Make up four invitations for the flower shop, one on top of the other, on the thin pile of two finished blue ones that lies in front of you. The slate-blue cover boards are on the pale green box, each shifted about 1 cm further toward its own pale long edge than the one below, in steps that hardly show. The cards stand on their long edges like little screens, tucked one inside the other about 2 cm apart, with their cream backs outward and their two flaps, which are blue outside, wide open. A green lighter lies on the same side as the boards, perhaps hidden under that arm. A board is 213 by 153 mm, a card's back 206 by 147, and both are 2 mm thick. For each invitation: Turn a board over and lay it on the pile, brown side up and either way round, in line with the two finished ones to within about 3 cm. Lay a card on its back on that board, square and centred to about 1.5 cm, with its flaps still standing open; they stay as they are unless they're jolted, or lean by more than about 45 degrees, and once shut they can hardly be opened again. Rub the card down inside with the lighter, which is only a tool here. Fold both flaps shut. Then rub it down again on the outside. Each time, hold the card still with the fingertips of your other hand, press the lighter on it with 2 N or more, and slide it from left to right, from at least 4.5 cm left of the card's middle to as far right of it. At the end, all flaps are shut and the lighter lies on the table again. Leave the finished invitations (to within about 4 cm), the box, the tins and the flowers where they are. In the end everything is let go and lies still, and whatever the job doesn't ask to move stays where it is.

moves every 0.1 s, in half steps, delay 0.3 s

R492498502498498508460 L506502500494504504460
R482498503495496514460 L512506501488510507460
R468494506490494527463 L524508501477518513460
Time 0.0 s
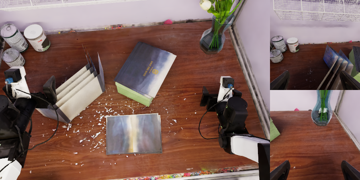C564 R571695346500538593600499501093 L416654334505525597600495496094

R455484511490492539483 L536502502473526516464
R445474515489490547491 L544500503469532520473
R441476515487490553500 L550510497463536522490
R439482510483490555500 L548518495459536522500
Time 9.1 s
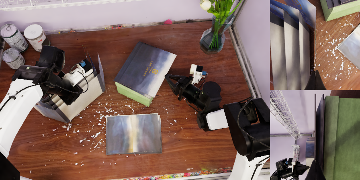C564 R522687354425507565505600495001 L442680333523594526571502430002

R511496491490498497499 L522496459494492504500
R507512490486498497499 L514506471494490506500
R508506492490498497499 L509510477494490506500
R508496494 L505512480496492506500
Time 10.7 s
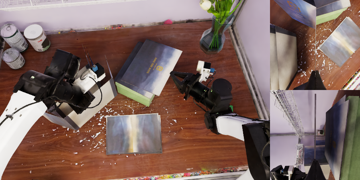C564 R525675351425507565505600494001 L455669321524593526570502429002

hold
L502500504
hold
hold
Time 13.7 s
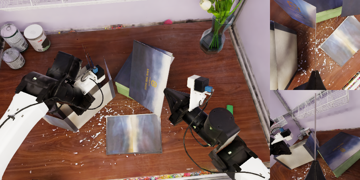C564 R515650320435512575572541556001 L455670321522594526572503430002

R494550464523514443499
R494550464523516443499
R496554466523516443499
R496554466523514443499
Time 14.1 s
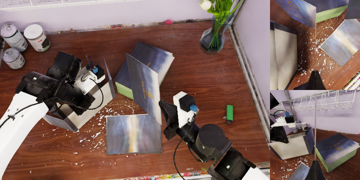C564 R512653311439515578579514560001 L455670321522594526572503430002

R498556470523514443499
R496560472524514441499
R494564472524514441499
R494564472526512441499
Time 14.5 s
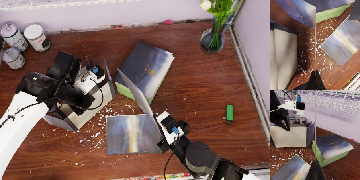C564 R508657303443519580579486560001 L455670321522594526572503430002

R494560474525512445499
R491556475527510448499
R491556479525510449499
R491558479525508449499
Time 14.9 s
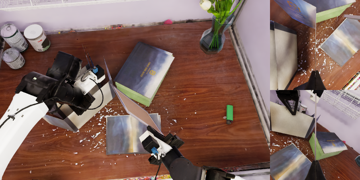C564 R504666296448525582570457557001 L455670321522594526572503430002

R491560481525508449499
R491560483525506449499
R489560487525506449499
R489558489525504451499
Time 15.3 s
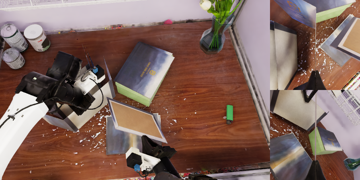C564 R500674291454528584554434551001 L455670321522594526572503430002

R486558493523504451499
R482554495523502453499
R486530499518504469499
R488526501516502473499
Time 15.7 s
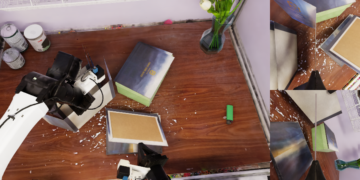C564 R498686288460531586532416545001 L455670321522594526572503430002

R490524503515502477499
R488532503516502475499
R494530502513502479499
R496522504511504485499
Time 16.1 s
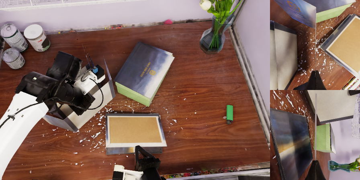C564 R496693288464532588514409539001 L455670321522594526572503430002

R496514504509504490499
R496516504508506492499
R498518506508506492499
R500520506506506492499
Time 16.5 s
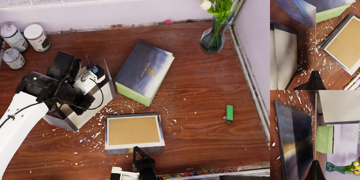C564 R494697288466533588503407536001 L455670321522594526572503430002

R500518506506506492499
R500516506506506494499
R502512504506506496499
R506508504506506496499
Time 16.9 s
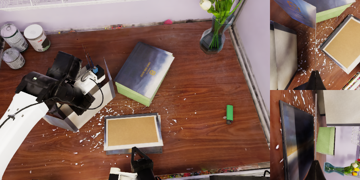C564 R493700288466533588500406534001 L455670321522594526572503430002

R506504502506506498499
R508506502504506498499
R508506502504506498499
R510508505504506496499
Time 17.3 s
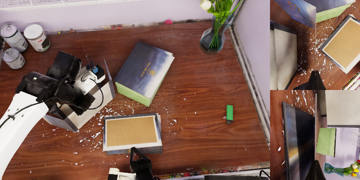C564 R492701288466532588499406534001 L455670321522594526572503430002

R508506502504506496499
R506504502502506498499
hold
hold
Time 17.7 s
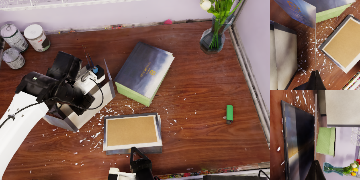C564 R492701289467532589498406533001 L455670321522594526572503430002

R502504500
R504506500
R502504500
hold
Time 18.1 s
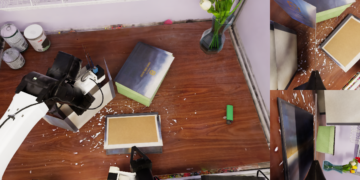C564 R493701289469530590500405532001 L455670321522594526572503430002

hold
hold
hold
R498500498500498500540
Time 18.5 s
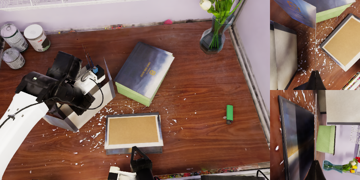C564 R493701289470531590499405532001 L455670321522594526572503430002

R498500498500498500540
R498500500500498500540
R500500500500498500523
R500500500500498500516
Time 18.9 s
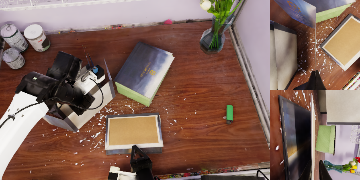C564 R493701289470531590499405532027 L455670321522594526572503430002

R498502498500498500505
hold
hold
R502504500
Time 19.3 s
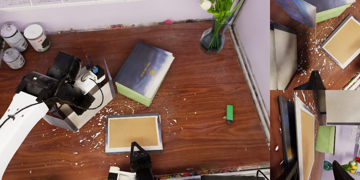C564 R493701289470530590499405532062 L455670321522594526572503430002

R502504500
R502504498
hold
hold
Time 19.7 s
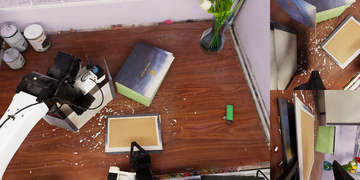C564 R493701289469530590499405531062 L455670321522594526572503430002

R503502488
R505502478
R523500483492510506500
R544494499487522511500
R567482520483534519500 L498500500
R576470531480540527500 L498500498498498500500
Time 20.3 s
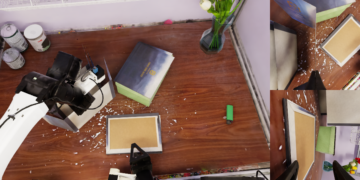C564 R493702287469531590498405532062 L455670321522594526572503430002

R582470537478544529500 L495498484500496500500
R586476537476544529500 L494494470500494502500
R584482533474544527500 L497488446510494505500
R584484531472542526500 L502474430522496507500
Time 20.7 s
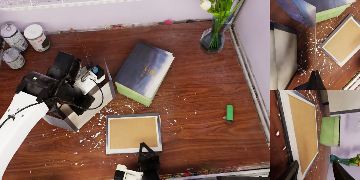C564 R502701289478537590510409540062 L455671321522594526572503430002

R582484531472540526500 L508472428535500512500
R580484529472540526500 L515474443545502515500
R579484527472538526500 L520488459549502517500
R579486525471538524500 L522494471553502517500
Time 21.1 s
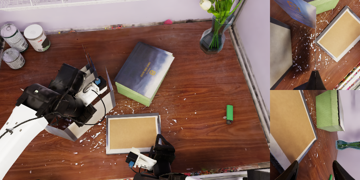C564 R515699295493546589532417546062 L456672310520594526569505428002

R577486527471538524500 L523494477555502515500
R575484524470536526500 L525488481557502513500
R573488524470536526500 L531486486557504511500
R571490522470534526500 L533486490558504509500
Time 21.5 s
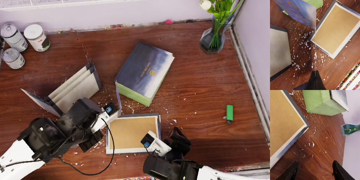C564 R528697301505557582552428546062 L462673297515590541558525423002

R567494522472534528500 L534488494558506507500
R565496522472532528500 L538488498558508507500
R563498520472532528500 L544490503558508505500
R561498522474530531500 L548494507558510505500
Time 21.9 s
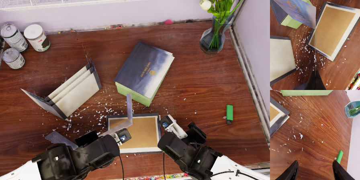C564 R541696306515568572570442541062 L469676289514581557544547423002

R559500524474530531500 L549498511558510505500
R557502523474528531500 L551496515558512505500
R555504523474526529500 L553496519556514505500
R553506523474526529500 L553498521556514505500
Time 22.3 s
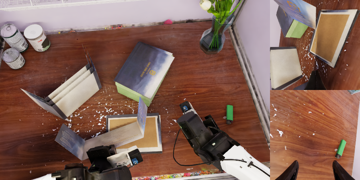C564 R554698311520579558585457530062 L476681285516568571529566431002

R555508523474526529500 L551498523554514505500
R555506525474528531500 L549496521552514505500
R555506525474528531500 L545494521546512503500
R555504525474528531500 L541490518542510500500
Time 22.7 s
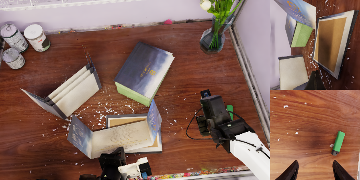C564 R566700315519588543595472514062 L482687285520554582514581443002

R553506523476528531500 L537492520538508498500
R553506519476528531500 L531494520534506496500
R545514515478524529500 L525500524526502494500
R535518510480520525500 L518498527521498489500
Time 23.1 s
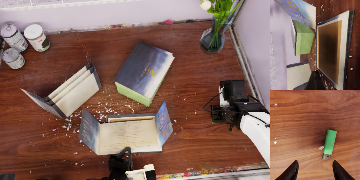C564 R578702321515595528599486497062 L488693287525541588500590457002

R518514505485512519500 L514490527515494485500
R502514500489506513500 L508492529511492485500
R494514498493502510500 L504492526509492485500
R492514498498502508500 L501498524509492486500
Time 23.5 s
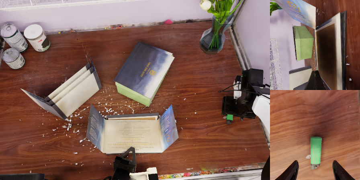C564 R588706325507598517598496482062 L491699288529535589493594466002

R494514498498502506500 L501500522507494488500
R496514496498502506500 L503496518505494488500
R496518494498502506500 L501498518505496490500
R496520492498502506500 L499500516504496492500
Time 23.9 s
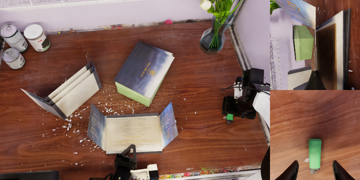C564 R588709325505599514598498481062 L491701291529532590496595468002

R494520494 L497504516504496494500
R494516494 L497502514502496496500
R496508496 L495500512
R494504494 L495500510
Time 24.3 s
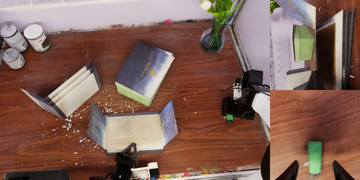C564 R588712325504599514598499481062 L492702292529530591499595469002

R494502494 L496500508
R494502492 L496500508
R494502492496500504500 L496500508
R494502492 L496498506
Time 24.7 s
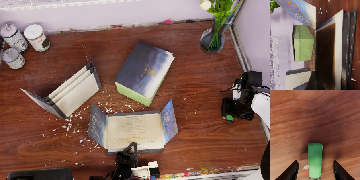C564 R588713326504599515598499481062 L492703293529529591501595469002

R496502492 L496498504
R498500494 L496498502
R498500494 L496498502
L496498502
